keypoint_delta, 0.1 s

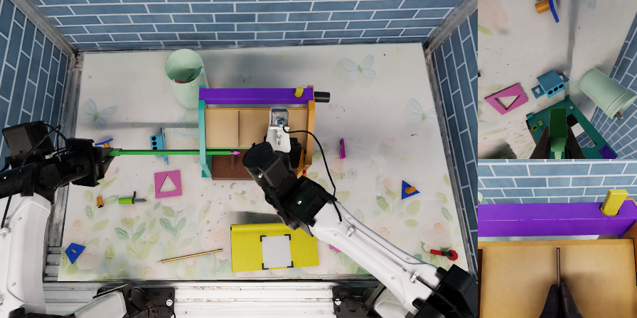R 67 670 245, 1 50 86, 100 0 -1, 3. L -329 693 201, 27 83 48, 1 -51 86, 14. Camera 868, -2 97 26, 100 2 0

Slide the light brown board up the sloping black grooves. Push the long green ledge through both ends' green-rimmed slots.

R500500500504500500495500500 L507503500497504496497499504
